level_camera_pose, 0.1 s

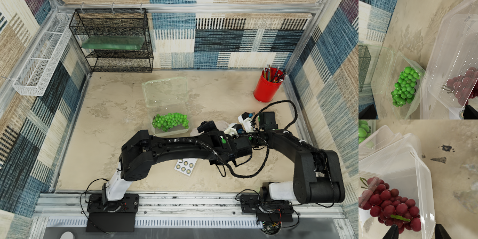R 226 864 443, -61 73 32, 79 59 16, 38. L 109 757 420, -9 59 80, 45 74 -50, 90. Camera 925, -1 84 54, 100 1 0
R557716361439573532579559516038 L527689355491559580545574450090

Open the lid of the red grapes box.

R556717361439573532579559516038
